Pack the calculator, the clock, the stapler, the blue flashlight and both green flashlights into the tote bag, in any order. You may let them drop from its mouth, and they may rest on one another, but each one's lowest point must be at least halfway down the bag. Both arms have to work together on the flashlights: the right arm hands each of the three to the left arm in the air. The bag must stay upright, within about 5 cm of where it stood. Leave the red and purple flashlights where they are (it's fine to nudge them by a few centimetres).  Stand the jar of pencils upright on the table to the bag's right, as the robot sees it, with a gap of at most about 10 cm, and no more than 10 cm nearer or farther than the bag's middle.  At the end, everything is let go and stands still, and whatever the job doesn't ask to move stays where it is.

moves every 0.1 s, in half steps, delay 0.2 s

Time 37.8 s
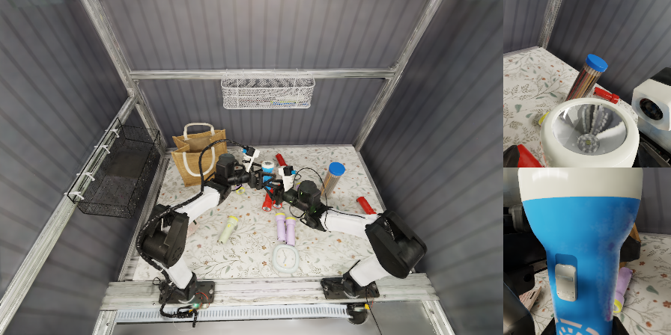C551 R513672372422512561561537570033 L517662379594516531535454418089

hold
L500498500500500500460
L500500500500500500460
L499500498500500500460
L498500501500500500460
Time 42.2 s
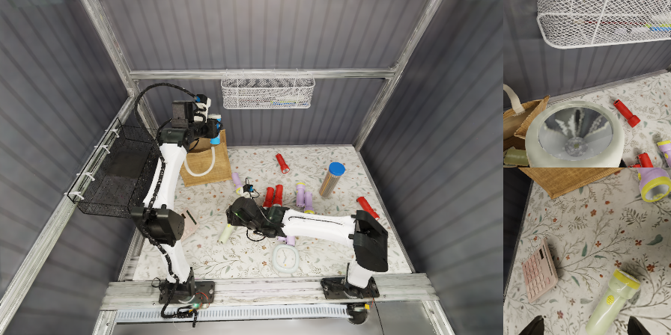C551 R479685344450570551585551514057 L461632416537549579593481468040

R506558469463524473505 L411536538495464520490
R505558467463522471500 L411534538495464520490
R506556465461522472500 L413538538497466520490
R508556464461522472500 L414544535499468519490
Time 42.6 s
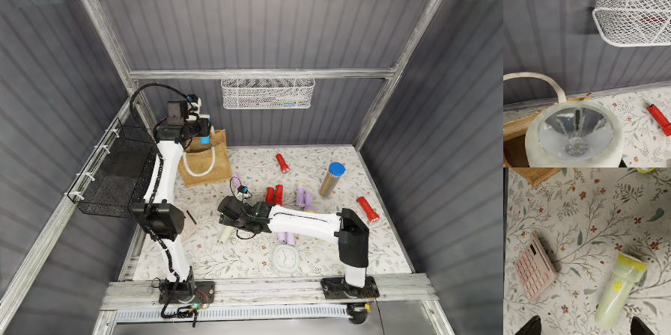C551 R475687342458580544588547499062 L448637421519553583598489484040

R515556465461520472500 L418546534499470517490
R517558460456522469500 L439566534499476513490
R516558456453522468500 L460582534501482510490
R522554460462520469500 L479576527500490506490
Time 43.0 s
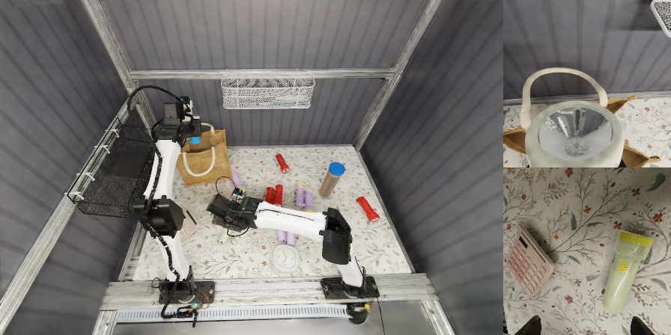C551 R471689339466588533590541485062 L436642425503555584600497498040

R529556456459520466500 L490556522505494503490
R533556455456520465500 L494528523513496502490
R529550463462518469500 L495520520513496502490
R537560469471514471500 L495504512509496502490
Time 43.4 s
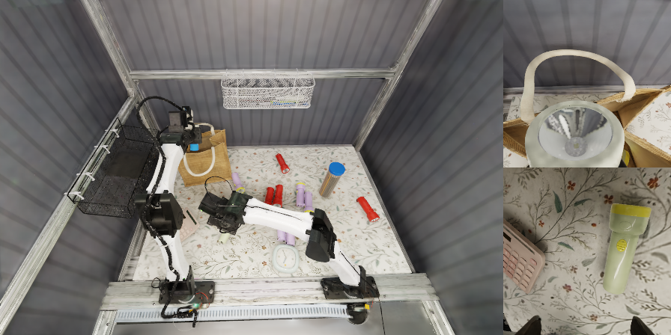C551 R467692335472594520590533471062 L434656428500558581600499501039

R545566475479510471500 L496482509511496501490
R537564485485508475500 L496478507511498501490
R531566491487508477500 L497482505509498502490
R529568494489508476500 L497484503509498502490
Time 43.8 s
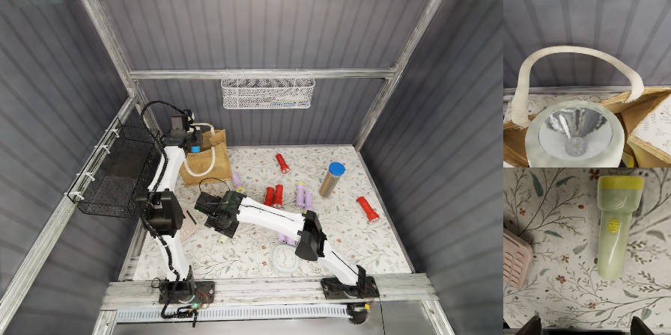C551 R467694332476596512590527466062 L433659429499558582600499501039

R527568494491506477500 L497486503506496500490
R528564496492506479500 L496488501504496501490
R526558497493506481500 L498492499
R526554497493506481500 L499494498
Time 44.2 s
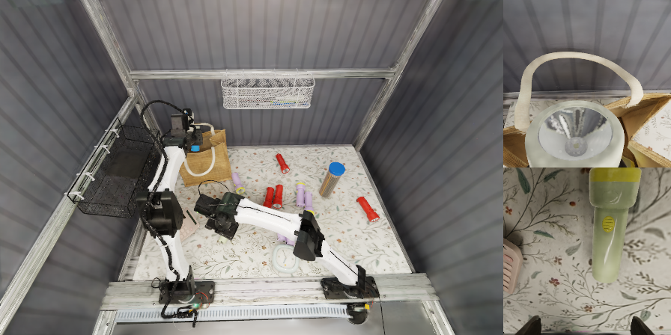C551 R467698331478597509590524464062 L433657430498556583600500502039

R527548499495506483500 L501494498502500499532
R527548499494506481500 L503496497502500499532
R529546498494506481500 L503494495502500499528
R529542500494506481500 L503498495
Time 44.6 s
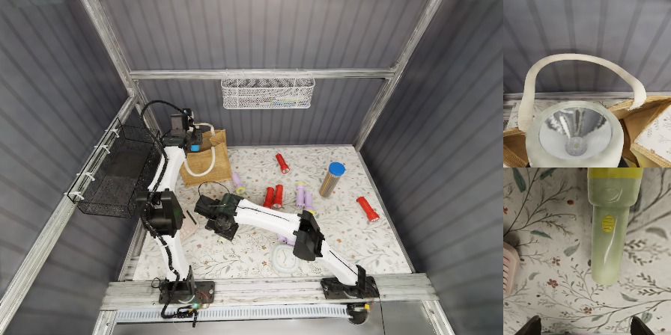C551 R467700331478597509590523464062 L433657430497555584600501503069

R529540500495506483500 L503502495
R527534499495504483500 L503506497
R522524498496504487500 L503510497
R515512500500502492500 L502508499
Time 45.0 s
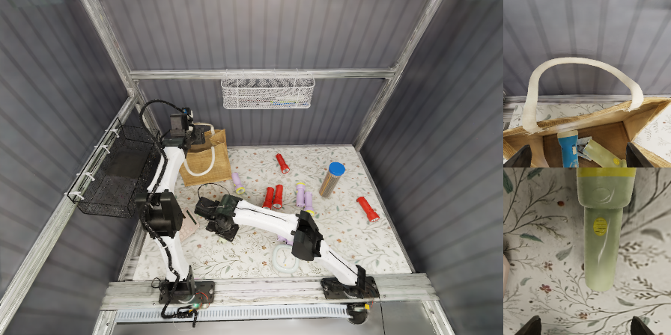C551 R468703330482598507591519462062 L433656430497554584600501503070

R507500502 L499506498
R501494504 L500504500
R501494504 L500504500
R501494504 L502504499
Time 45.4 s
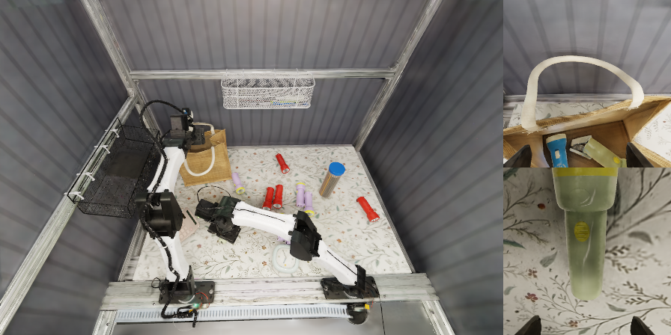C551 R470706330486599506591515461062 L433656429497554584600500503070

R501494502 L500504500
R500494500
R500494500
R498492501
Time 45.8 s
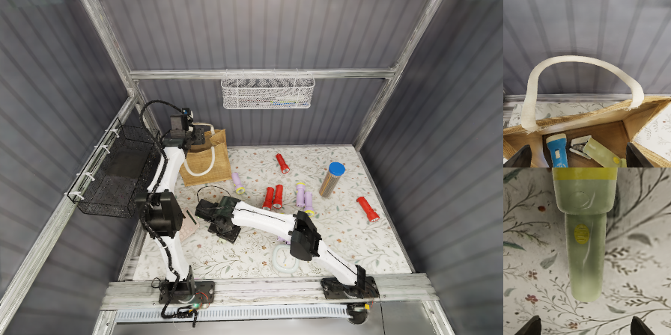C551 R470706330487599507591515461062 L433656429497554584600500503070

R496490501
R496490501
R496490501
R496490501
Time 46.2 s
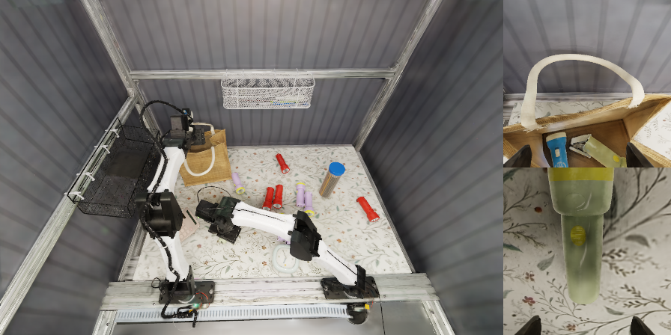C551 R471706330487599507591514461062 L433657429497555584600500503070

R496490501
R498490501
R498490501
R498490501
R498492501
R498492501
R498494501
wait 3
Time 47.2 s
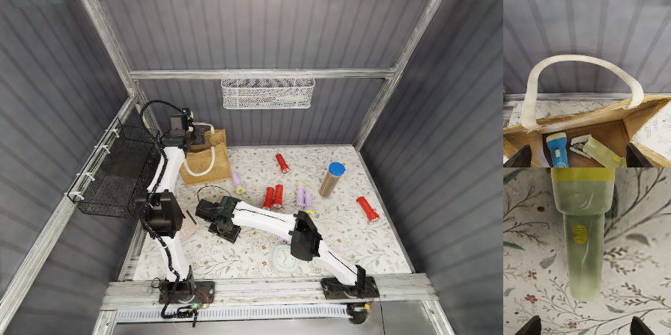C551 R470705330486599507591515461062 L433656429497554584600500503070

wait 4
R497524503 L502492491
R493548506500498500500 L503478482
R495568506 L512468469499504498500
R497582505 L521456457
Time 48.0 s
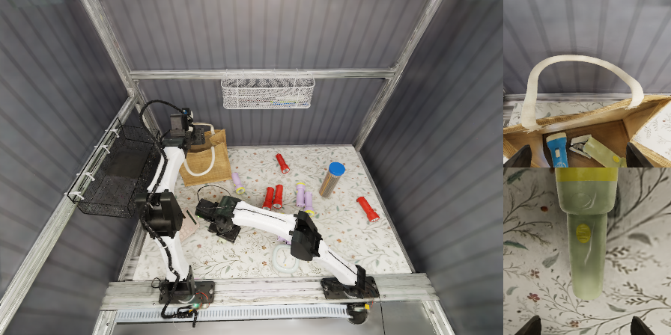C551 R470706331485599507591516461062 L433656429497555584600500503070

R497578505 L537444441503508495500
R494574508 L552438429504512493500
R496568507 L567452422504516491507
R498566507 L576474424499518490507
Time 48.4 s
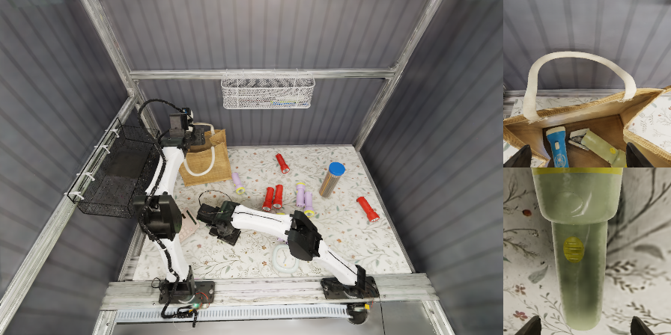C551 R470715330486599507591516461062 L435651424499555584600500501070

R501568504 L581492427497520488507
R505570503498496494500 L584498430497520488500
R507564502498496492500 L581498429496520487505
R511558501498498492500 L579490429501520487500
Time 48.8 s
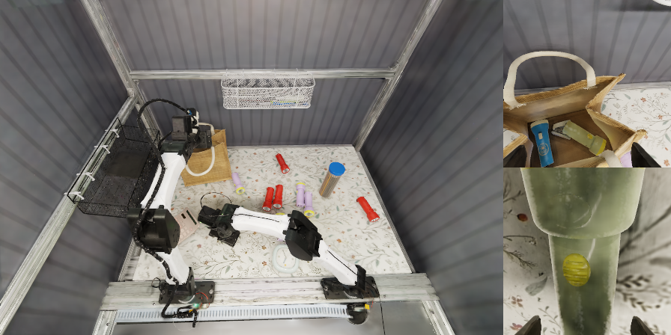C551 R468718331483598508590519462062 L447647414508554583600496493079

R512558499495498491500 L577486428502520485505
R516558497495498489500 L576486426502522485500
R516554497495498489460 L576484430503524482505
R516554497495498489460 L574484433503526482500
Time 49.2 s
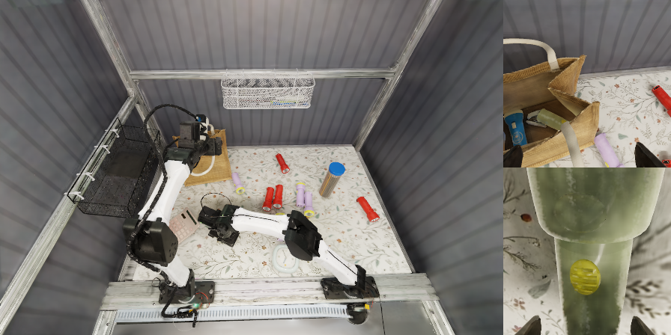C551 R467719332482598509590520462062 L459647404519555581598490483085

R515526496495498489460 L569486436505528480500
R517500495495498489467 L566486439505530480500
R519468494497498490467 L554488449505528480500
R520440496500498492467 L544488458505528480500
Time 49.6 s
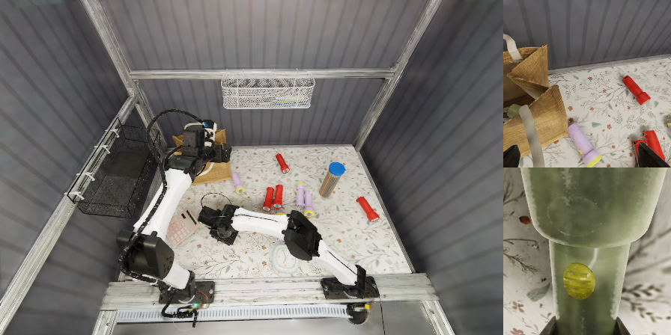C551 R467720332482598508591520463035 L469646395533553578594483472088

R518414497 L537490462505526482500
R520408513516490506490 L535492461505528480500
R530414525528482511490 L534492459507530479500
R543428533537476514490 L532490460506532477500
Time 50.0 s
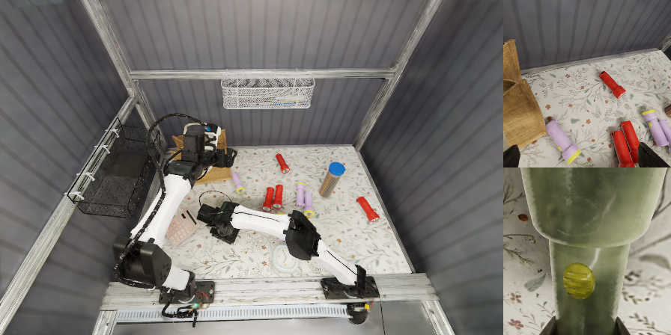C551 R469713332485599508592517464035 L474646390546550574589476461088

R529418550546474524490 L528488461508532477500
R514412563551472533490 L529490463508534477500
R507410567554470536490 L530494460508536477500
R507410567556470536490 L534496459508536477500
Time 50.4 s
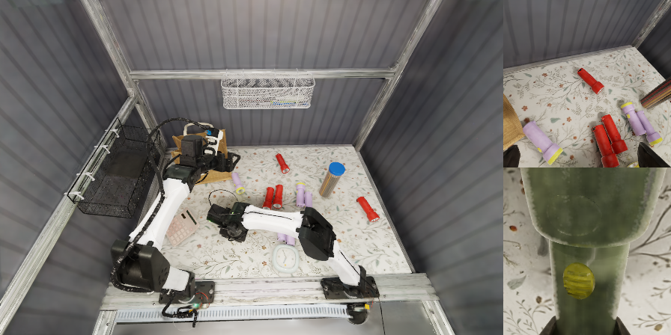C551 R481711334484597518596520478035 L478647386560545567580468450088

R507408567556470536490 L536498458510536476500
R507402567558468535490 L538498458510536476500
R509398568559468537490 L540498457512536476500
R512392569559468537490 L540498459512534476500
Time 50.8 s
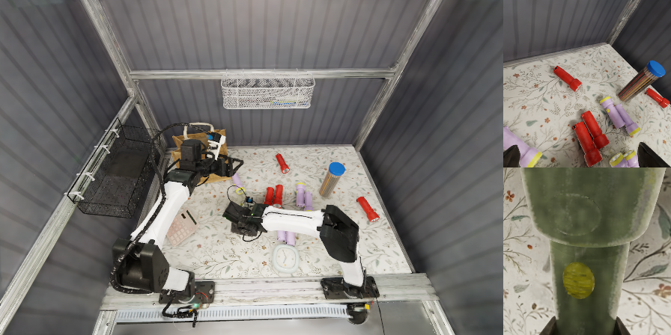C551 R488708341471590533595531498035 L483650382573538557568460438088

R514386569559468537490 L542502459512534476500
R514380569559468539490 L547504459512534478500
R514378565559466539490 L550508458512536478500
R515374560557464540490 L558512464509534481500
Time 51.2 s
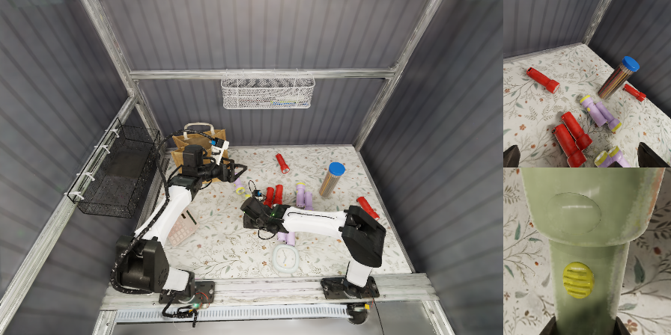C551 R497702349458579545591538518035 L488652379583528547555456429088

R516372556557462538490 L562520470507532481500
R499384540547470534490 L546518478504522486500
R500382535547468532490 L543520481504516491500
R506380536547466532490 L544516487504512493500
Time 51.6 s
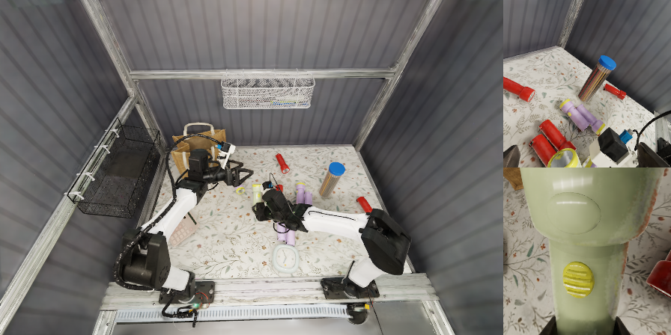C551 R506695359446565553584541536035 L496655376591520536542454421088

R503390526542470530490 L540516488503512495500
R516382533546472530490 L542526494501508496500
R515378529549468532490 L539528499
R512384521544468529490 L537524500
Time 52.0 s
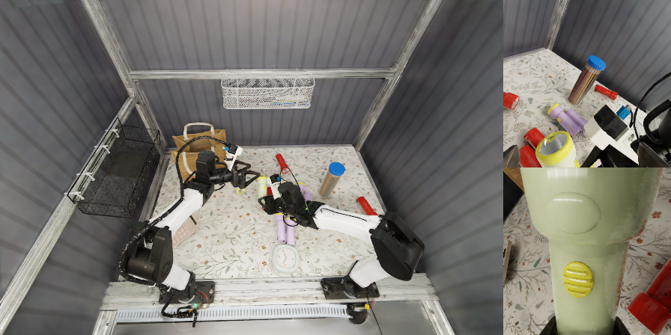C551 R511688365437555555577541548035 L502655375593517532536455418088

R497390532544472529490 L536524502
R474400532541472526490 L533522505
R467412524536476523490 L526518505
R467424514528480519490 L527514507
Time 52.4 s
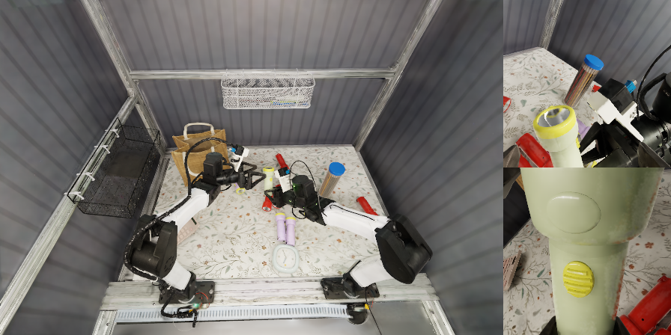C551 R515682370428543555570540560035 L508658376594516531535454418088

R474422510526486518490 L527506507
R477418509524490518490 L527504507
R480420510524492518490 L520498505
R479422508521492517490 L520496503
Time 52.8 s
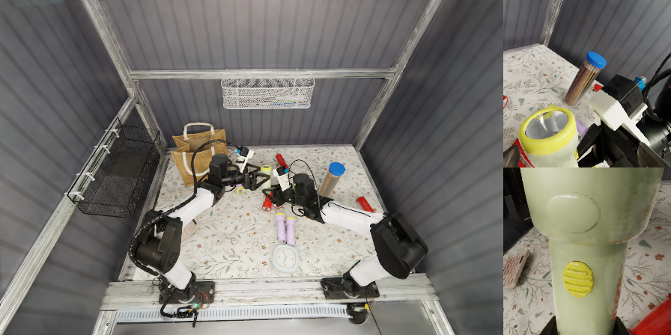C551 R514682371425541552566539564035 L512661377593518531536454419088

R477424507521492517490 L521496502
R481432506519494515490 L523498502
R488450503513496511490 L522500504
R496470501508498506490 L520500505
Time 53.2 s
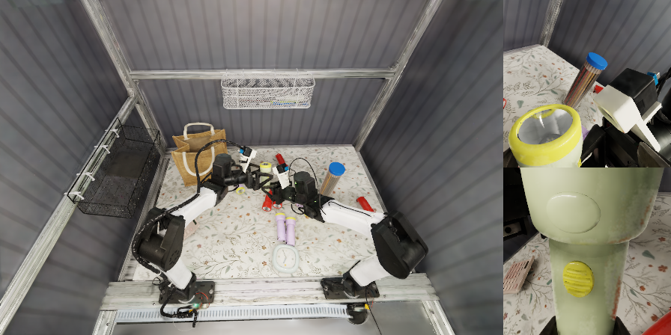C551 R512677372422535552562538568035 L515662377593517531536454419088

R500482500 L514498504
R501490498 L509496502
R501494498 L506494500
L506494498
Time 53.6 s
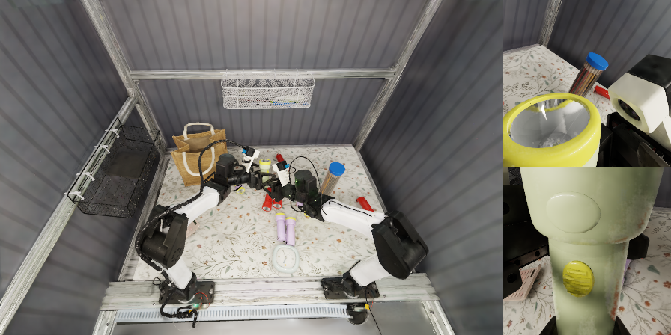C551 R511673372420531552561538570035 L517662378593517531536454419088

L506496498
R502504501 L506496498
R502504501
R502506499
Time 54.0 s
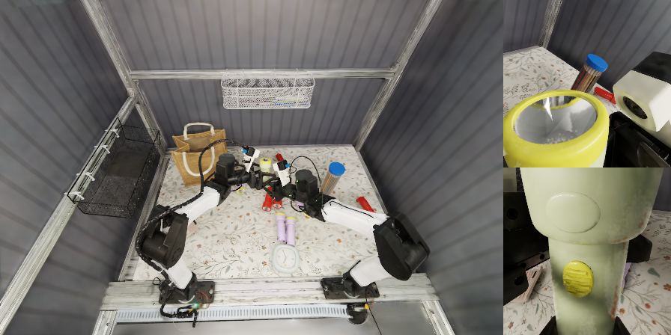C551 R511672372420530553560537570035 L517662378593516531535455418088

R502504499
R502504499
R502504499
R500504500
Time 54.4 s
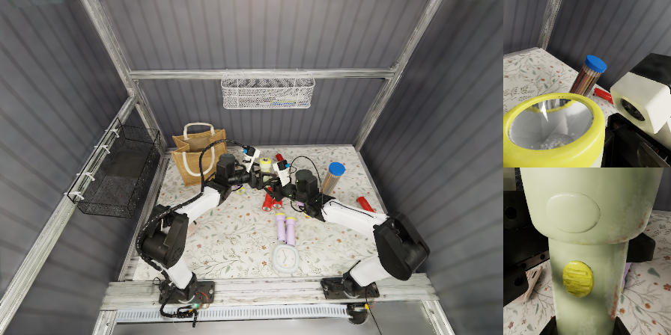C551 R511672372420530552560538570035 L517661378594516531535455418088

R500504500
R502504499
R502504499
R502504501
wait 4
L496506509498500501472
L491512519498500501472
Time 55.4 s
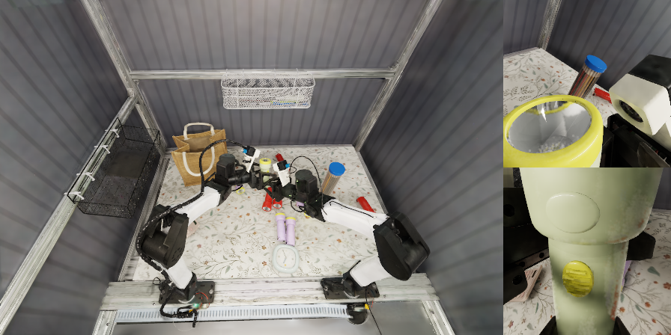C551 R511673372420530552561538570035 L517661378594516531535455418088

L490510517498500501485
L492506509
L491496505502500499460
L490492503502500499460
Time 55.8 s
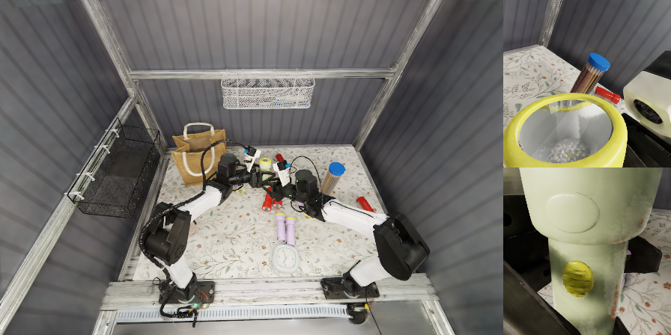C551 R511673372420530552561538570035 L518664380593517531536454419061

L490492503502500499460
L492492500501502498468
L492492500501502498468
L492492500501502498468
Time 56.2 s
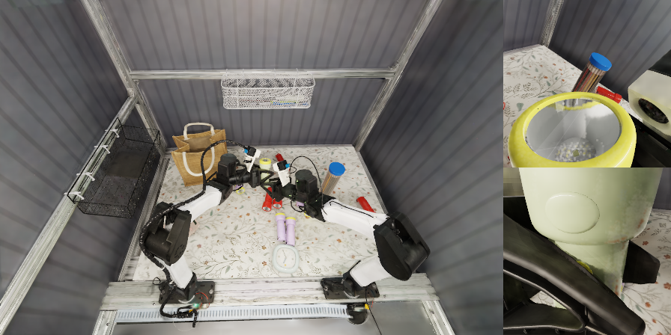C551 R511673372420530552560538570035 L518664380593517532536454419034

L492492500
L494492500
R500502500500500500525 L494494500
R499502498500498500525 L494494502
R499502498500498500522 L496494501
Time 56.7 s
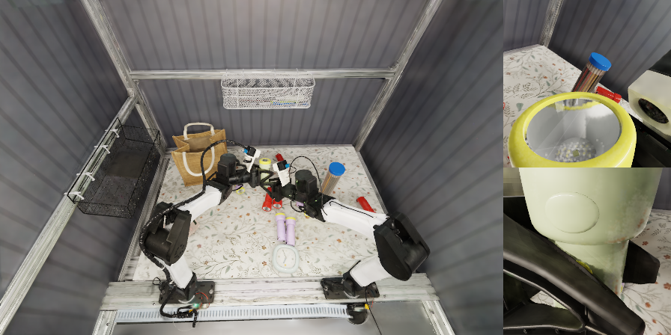C551 R511673372421530553561537570036 L518664380593517531536454419034

L506496498
L513496494
L510496497
R518500484 L492478500
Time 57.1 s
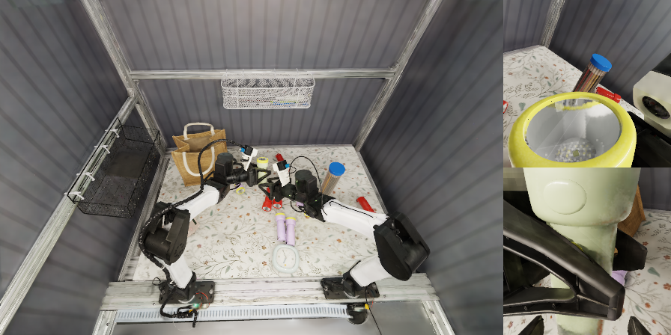C551 R511673372420530552561537570058 L515663381594516531535453419034

R537498471 L474458505
R552508450498496494500 L456440521502492506490
R554520434498492486500 L440428530501484510490
R544536435495488483500 L440432530501480512490
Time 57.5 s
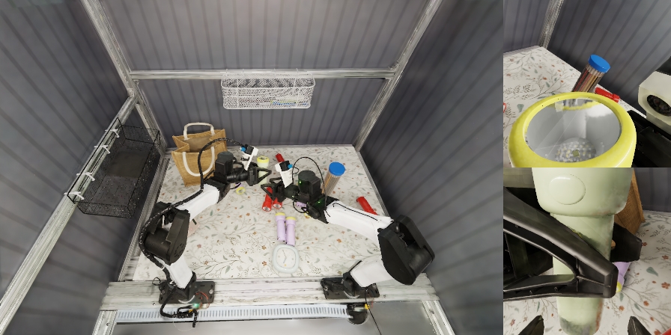C551 R516670369420528553560536571058 L514660382594516531535453419034

R536558429492482473491 L440446536497472518490
R529574427490478465491 L438466545492466523490
R520574434488480466494 L444484543492466523490
R522572433488478466494 L434488546492464523490
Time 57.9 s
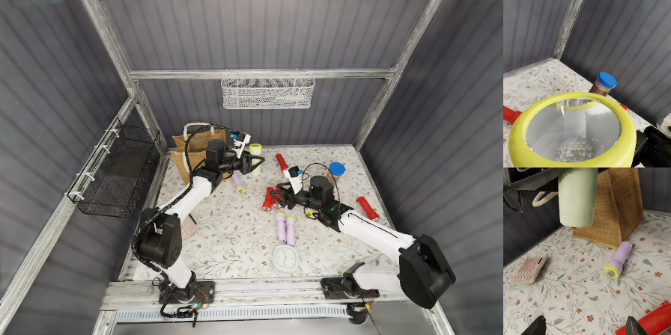C551 R522671360419533549558530576050 L507648388589519541545457422034

R525574428488478464495 L427492548491464526490
R526574426488478464500 L425488549491464526490
R530572423488478464500 L417484553493464525490
R532572422488478466500 L416500555491464526490
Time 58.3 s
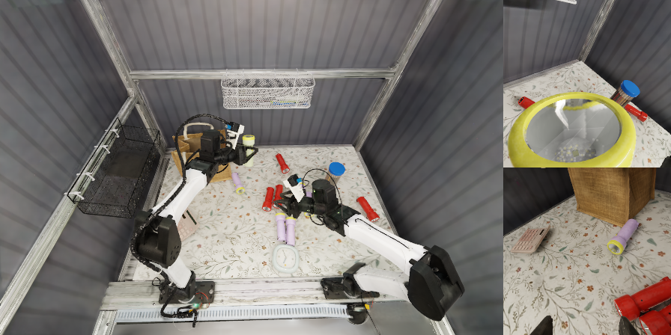C551 R525675352420544542554522581045 L498641395580527554560461431034

R533572420488478464500 L413514558487464527490
R526564432487480470500 L430528545484472523490
R528562430487480470493 L429526541486474523490
R531564427487480470493 L424520541486476523490
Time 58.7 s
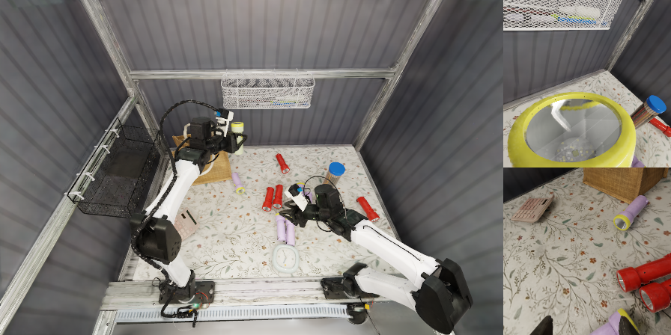C551 R529680344423554535550514586045 L487634403568532566573467441034

R536564417489478468500 L413510546488474524490
R531558428488482472500 L424514539489476520490
R535558427489484470500 L423522535489476520490
R540562424488484466500 L421526535487476520490
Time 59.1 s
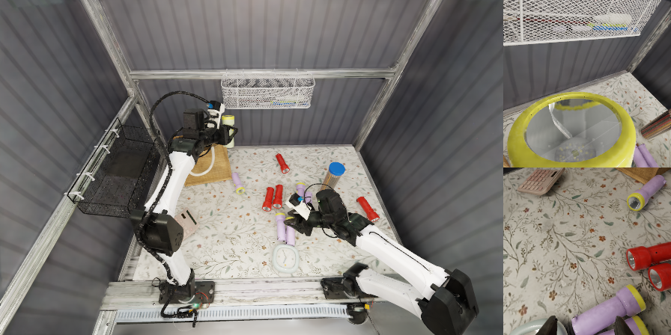C551 R533683336426561529543509590039 L477630410558537573582472450034

R546564416489482463500 L409524545488472522490
R543558431489486468500 L421524537489476520490
R548562428488486464500 L418532532488474522490
R554564420487484462500 L416540533486472523490
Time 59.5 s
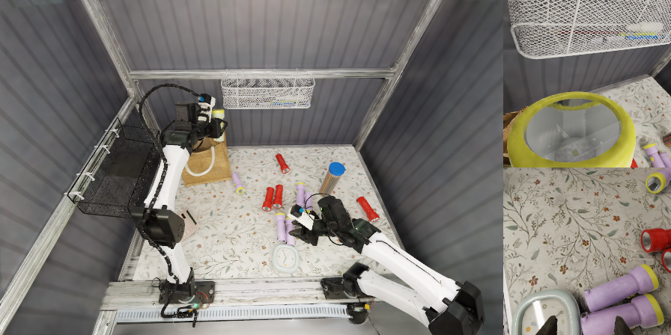C551 R537686327431568524536504593039 L467629416547541578588477460034

R559564408488480460500 L405540540486468525490
R563572409488482460500 L397552540487462527490
R562582413488484460500 L396564536485460527490
R559586425487488462500 L406566529484462525490
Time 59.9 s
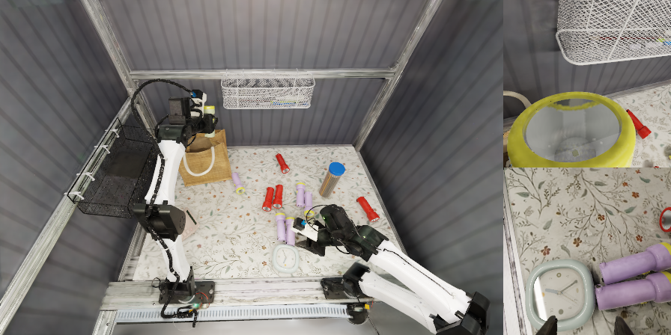C551 R542690317437575519527499596039 L456629421533545583595484472034

R542590450487492470500 L411574530486462525490
R527596471489498476500 L409580530488462524490
R516588485491500482500 L418576526490466522490
R510558491494500487500 L436580523493474519490
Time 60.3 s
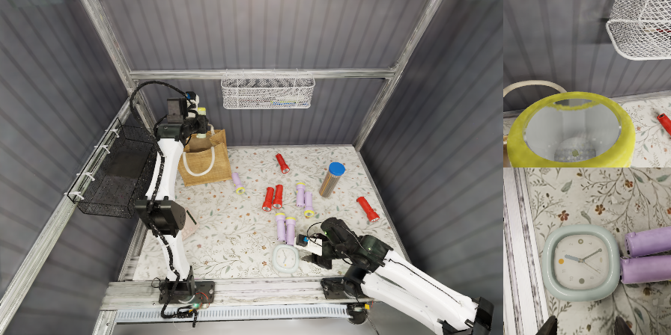C551 R547700309444582513521499598039 L445636425515551585599492488034

R505530496496502493500 L454574520496482514490
R505518496496502495500 L468570518497488511490
R508520491496502493500 L474548512500490508490
R510522491493502492500 L476518509504492507490
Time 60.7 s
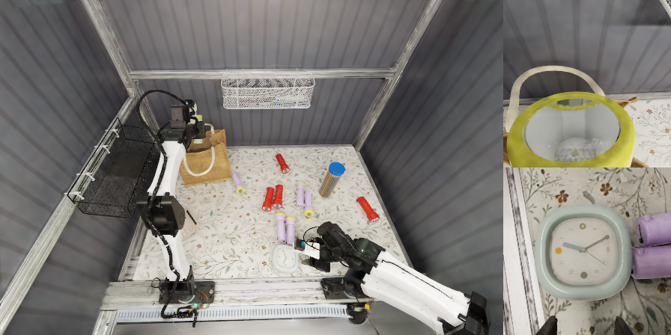C551 R547705309445583513521498598039 L440650428505556582600496497034

R511522488493502490500 L479514506504494507490
R512518490493502492500 L480514504504494507490
R510514491494502493500 L480522502502494506490
R508510493494502495500 L480522497500494506490
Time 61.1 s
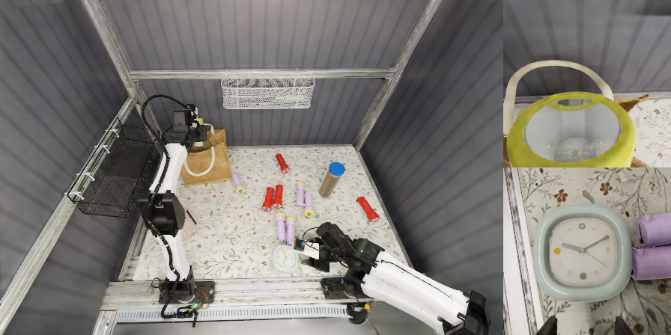C551 R547706309447584513521498598039 L439652430504555584600497498034

R507506494 L481514499502494506490
R503504497 L481512499502494506490
L482512497502496506490
L482508495500496506490
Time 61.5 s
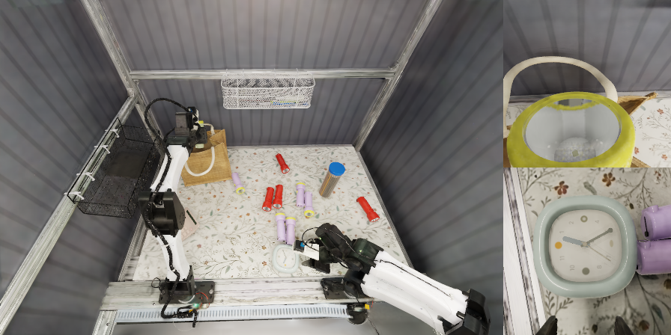C551 R548708308448585512522500598039 L439656430503555584600497498034

L481506493500496506490
L481500493500496506538
L481500493500496506538
L481502493500496506531
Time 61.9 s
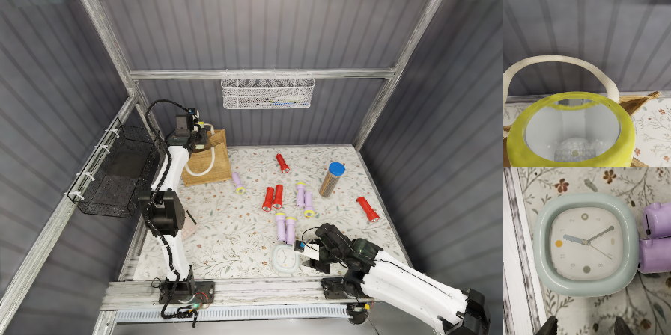C551 R548708308449585511522500598039 L439657431503554584600497498038

L483504490497496505500
L483506490497496505500
L487502489497496503500
L493500492
